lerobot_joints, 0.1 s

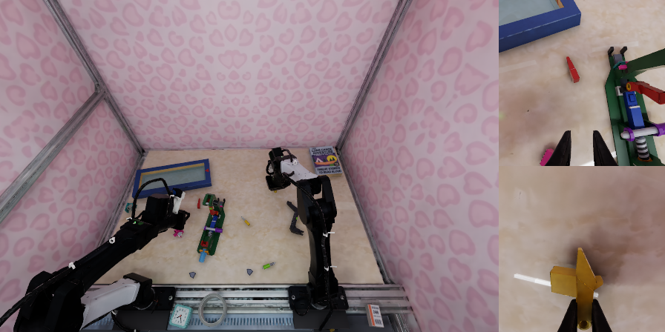R joints 13 126 98 -51 -2 0, 454 -189 34, 17 8 -98, 24 -97 -4, 14. L joints -17 64 31 -16 6 -5, 284 200 97, 58 -29 -76, -29 -95 14, 22. Camera -114 -80 884, 64 1 -77, 0 -100 -2
{"right_j1.pos": 13.4, "right_j2.pos": 126.2, "right_j3.pos": 98.3, "right_j4.pos": -50.8, "right_j5.pos": -1.8, "right_j6.pos": -0.2, "right_grip.pos": 14, "left_j1.pos": -16.7, "left_j2.pos": 63.7, "left_j3.pos": 31.4, "left_j4.pos": -16.4, "left_j5.pos": 5.9, "left_j6.pos": -4.7, "left_grip.pos": 23}

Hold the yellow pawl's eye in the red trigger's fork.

{"right_j1.pos": 16.3, "right_j2.pos": 117.5, "right_j3.pos": 90.5, "right_j4.pos": -48.1, "right_j5.pos": -2.9, "right_j6.pos": -4.4, "right_grip.pos": 0, "left_j1.pos": -16.7, "left_j2.pos": 63.7, "left_j3.pos": 31.4, "left_j4.pos": -16.4, "left_j5.pos": 5.9, "left_j6.pos": -4.7, "left_grip.pos": 22}
